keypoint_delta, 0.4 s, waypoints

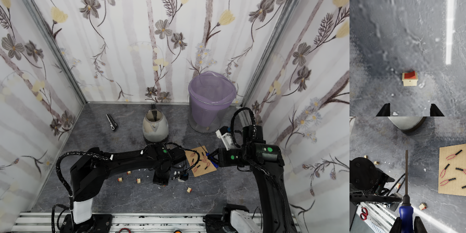R 163 613 313, -63 71 33, 78 54 31, 14. L -41 797 289, -1 100 -1, -14 -1 -99, 39. Camera 864, 2 76 65, 100 -2 0

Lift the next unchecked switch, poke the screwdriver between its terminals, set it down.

R500500500511508504489492495 L501539500500499494498500503
